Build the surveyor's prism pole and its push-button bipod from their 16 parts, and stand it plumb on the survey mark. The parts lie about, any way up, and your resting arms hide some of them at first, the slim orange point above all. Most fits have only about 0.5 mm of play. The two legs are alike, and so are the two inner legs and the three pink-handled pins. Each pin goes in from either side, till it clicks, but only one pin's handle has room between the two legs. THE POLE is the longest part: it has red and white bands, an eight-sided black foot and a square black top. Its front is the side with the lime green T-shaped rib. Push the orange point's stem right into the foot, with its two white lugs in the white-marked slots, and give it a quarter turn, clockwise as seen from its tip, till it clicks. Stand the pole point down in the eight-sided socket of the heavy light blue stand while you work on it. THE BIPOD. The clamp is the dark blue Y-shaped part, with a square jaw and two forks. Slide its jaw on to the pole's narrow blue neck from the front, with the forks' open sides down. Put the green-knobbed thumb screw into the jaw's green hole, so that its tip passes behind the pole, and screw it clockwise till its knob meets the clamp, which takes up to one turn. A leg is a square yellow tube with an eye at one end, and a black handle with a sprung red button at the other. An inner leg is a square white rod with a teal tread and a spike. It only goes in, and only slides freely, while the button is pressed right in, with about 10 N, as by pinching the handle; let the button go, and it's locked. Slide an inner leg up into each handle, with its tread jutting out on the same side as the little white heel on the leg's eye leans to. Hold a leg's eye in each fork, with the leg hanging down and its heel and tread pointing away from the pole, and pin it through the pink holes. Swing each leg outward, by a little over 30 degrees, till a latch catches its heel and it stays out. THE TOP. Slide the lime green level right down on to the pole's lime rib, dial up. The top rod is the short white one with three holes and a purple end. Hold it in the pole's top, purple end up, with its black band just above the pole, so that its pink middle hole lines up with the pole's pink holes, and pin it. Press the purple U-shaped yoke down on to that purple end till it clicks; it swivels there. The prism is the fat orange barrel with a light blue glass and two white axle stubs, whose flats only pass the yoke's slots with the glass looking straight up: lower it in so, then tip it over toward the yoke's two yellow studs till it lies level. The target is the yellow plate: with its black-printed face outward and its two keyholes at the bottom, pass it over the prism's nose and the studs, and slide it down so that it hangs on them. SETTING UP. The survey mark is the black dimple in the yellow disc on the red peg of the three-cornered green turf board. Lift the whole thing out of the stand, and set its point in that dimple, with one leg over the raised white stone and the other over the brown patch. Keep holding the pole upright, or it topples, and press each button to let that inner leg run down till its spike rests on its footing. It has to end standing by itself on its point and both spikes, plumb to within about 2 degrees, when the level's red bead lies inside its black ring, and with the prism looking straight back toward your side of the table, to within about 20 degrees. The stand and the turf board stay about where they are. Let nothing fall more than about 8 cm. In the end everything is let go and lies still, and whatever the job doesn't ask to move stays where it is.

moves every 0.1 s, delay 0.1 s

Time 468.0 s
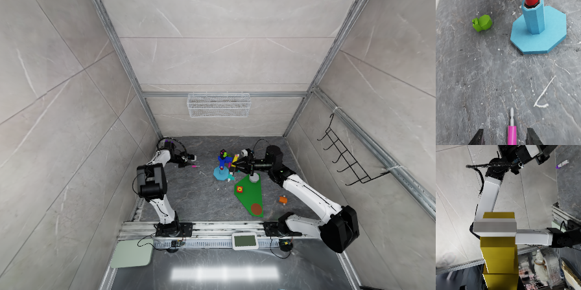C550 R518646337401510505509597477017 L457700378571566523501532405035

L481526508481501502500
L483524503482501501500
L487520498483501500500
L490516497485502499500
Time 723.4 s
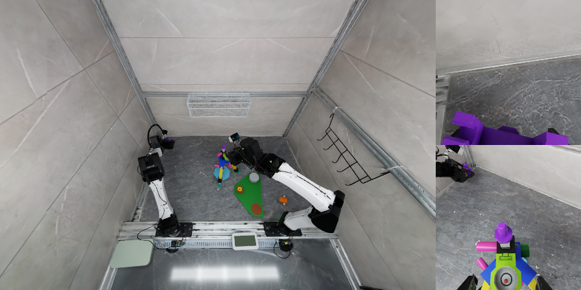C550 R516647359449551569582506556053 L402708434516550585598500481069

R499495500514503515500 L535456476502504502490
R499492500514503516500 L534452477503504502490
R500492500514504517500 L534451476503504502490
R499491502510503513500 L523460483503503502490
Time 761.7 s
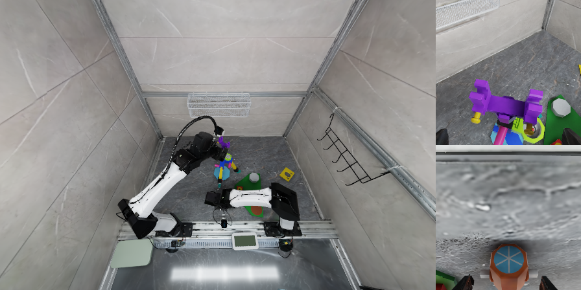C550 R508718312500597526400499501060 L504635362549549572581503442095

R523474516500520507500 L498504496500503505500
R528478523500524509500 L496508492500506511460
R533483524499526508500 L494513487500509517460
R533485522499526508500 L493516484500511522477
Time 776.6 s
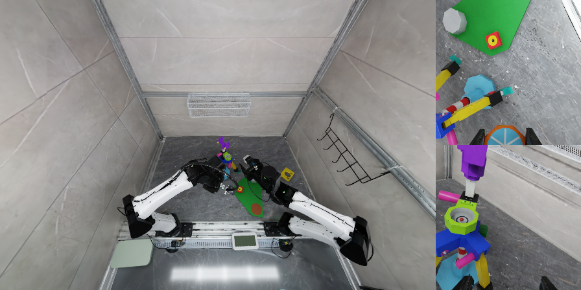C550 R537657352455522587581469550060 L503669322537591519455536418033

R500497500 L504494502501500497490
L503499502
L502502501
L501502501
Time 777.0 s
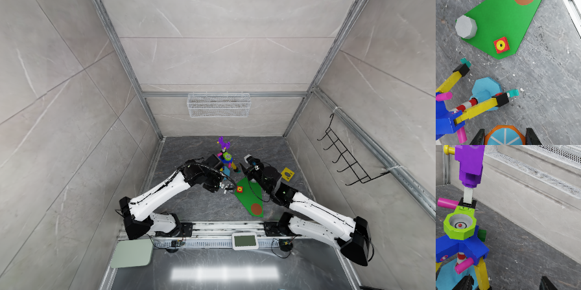C550 R537656352455520587582470549060 L504666322541589521457539419033

L501502501
L501502501
L501502501
L500502501
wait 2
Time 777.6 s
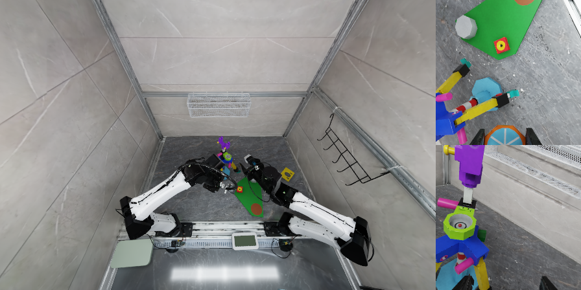C550 R537656352455520587582470549060 L504666322541589521457539418033

hold
R495496499501499507500 L500491505499495495490
R490491498502499515500 L501481511497490489490
R486487497503498521500 L502471516496485484490
R484482498504498525500 L504466517495484481490
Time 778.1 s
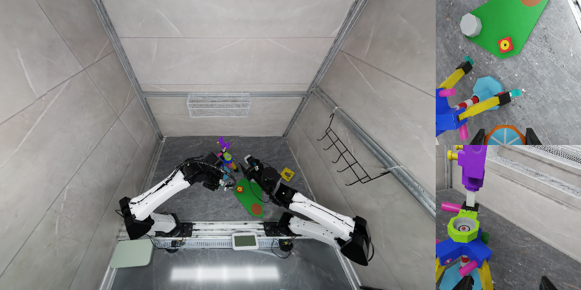C550 R534655351453515587584477550060 L504663326545586522467539414033

R485479499504498527500 L504463515495485479490
R485476499504498529500 L504462514494485478490
R486475498504498530500 L504461514494485477490
R486474498504497530500 L505458514495486476490
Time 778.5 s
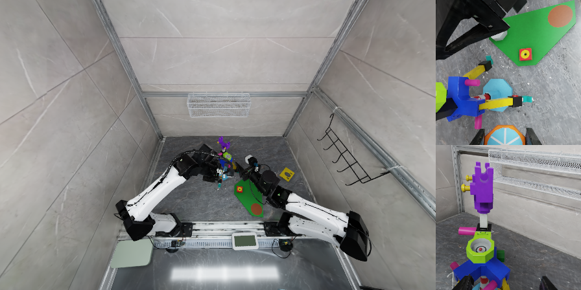C550 R529652350449502586586496551060 L504654332555579527490538408033

R488475498504496530500 L505455515496486475490
R489474498503496530500 L506453515496487474490
R489475497503495529500 L506450516497488474490
R489475496503495528500 L506449517497488473490
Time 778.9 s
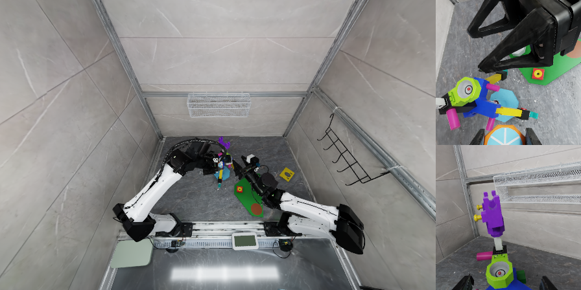C550 R525648350447489584583514554060 L505645338565569531510533406033

R493480497502496523500 L506447518498489473490
R496484497502496518500 L506447519498489473490
R499488498502498512500 L506445519498490472490
R500493499501499507500 L506445521498491472490
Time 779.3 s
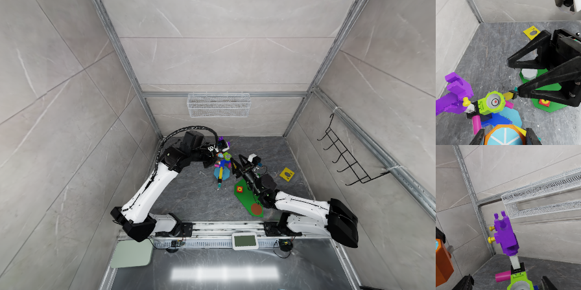C550 R522642349448475582576531557060 L505631345575552540532523408033

R499498499500499503500 L506458515499494479490
L507460518500494480490
L508459522500494479490
L508465532500489480490
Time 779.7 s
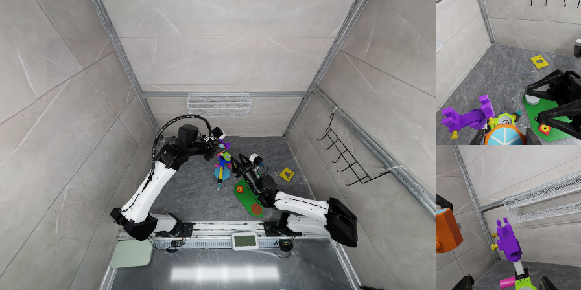C550 R523641349449474582575533558060 L506622350580540544542514411033

L510472538501485483490
R499502500 L508480529502488488490
R499502500 L506488529503486491490
R499502500 L505491525504487493490
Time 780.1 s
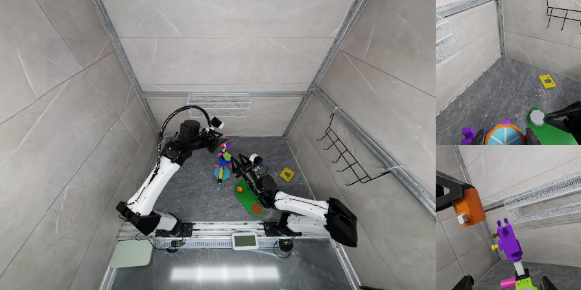C550 R522641349449474582574533558060 L508618361578532554556504417033

L506493523504487494490
L506499522503488496490
L506505519502490497490
L504507515503492498490
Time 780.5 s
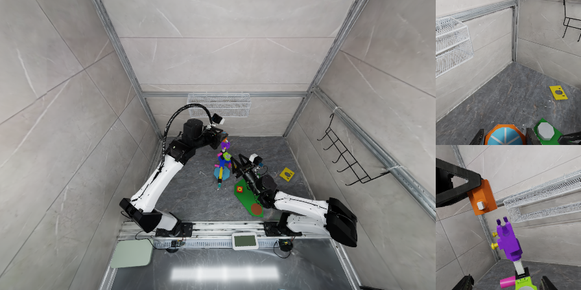C550 R522642349448474582575533558060 L509617367573529562564502423033

L503506511503494498490
L503504509504495498490
L504501507504496497490
L504501505504497498490
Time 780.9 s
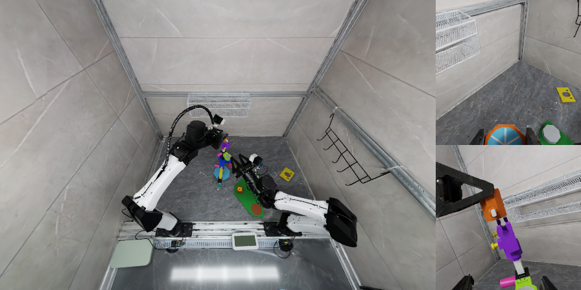C550 R522642349448474582575533558060 L509621369570529565568502426033

L504502502504498498490
L503499501504499498490
L503498500504499498490
L502493499505499498490
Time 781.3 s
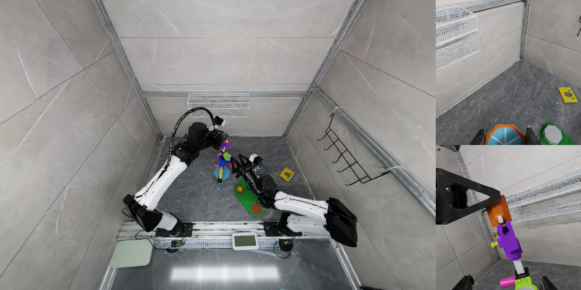C550 R522642349448474582575533558060 L510624370569530566568501427033

L502492499505499498490
L502493499504499498490
L502493498504500498490
L501493498504500498490
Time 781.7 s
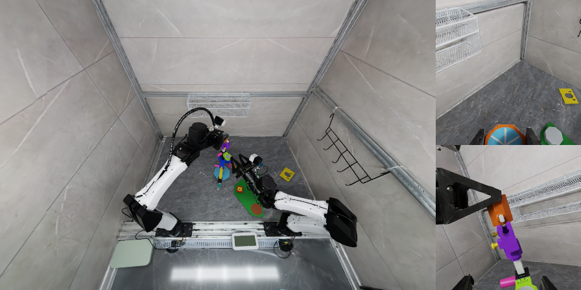C550 R522642349448474582574533558060 L510623370570529566568502427033

L499493498503500499490
L498493497
L498494497
L499495498
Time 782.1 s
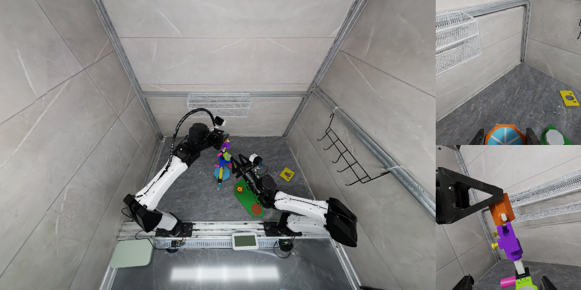C550 R522642349448474581574533558060 L510623370570527567569502427033

L500497499
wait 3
L500501500
hold
L500502500
L500502500
L499503500
L499504500
L499504500
L499505500
L499505500
L499505500
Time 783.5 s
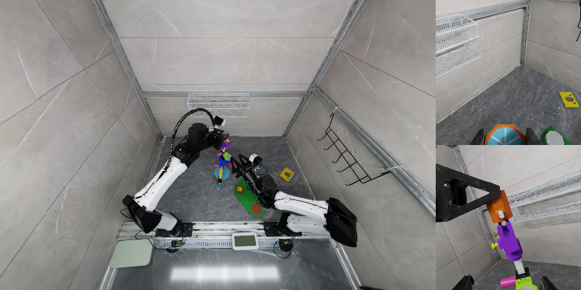C550 R522642349448474581574533558060 L510622370570526567569502427033

L498503500
L499503500
L499502500
L498502500
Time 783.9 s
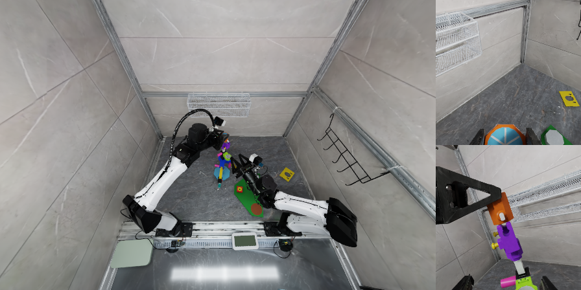C550 R522642349448474581574533558060 L510623370570526567569502427033

hold
hold
hold
hold
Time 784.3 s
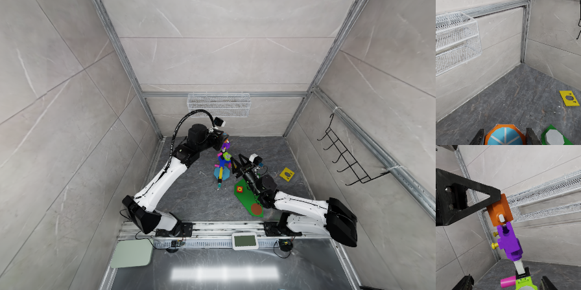C550 R522642349448474581574533558060 L510623370570526567568503427033

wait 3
L500501500
L500502500
L500503500
L500503500
